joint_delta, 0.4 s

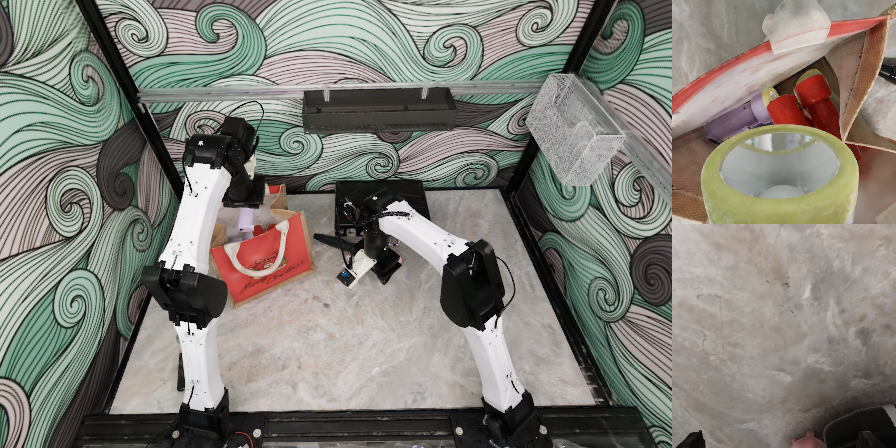R joints 35 128 117 -81 0 -96, 350 -57 99, -1 -1 -100, 76 65 -1, 71. L joints -10 120 143 -93 -6 -6, 434 246 277, 38 5 -92, -3 -100 -6, 34. Camera -161 25 879, 66 2 -75, -1 -100 -3

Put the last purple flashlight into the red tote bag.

R500500500500500500501 L536485327643545745484
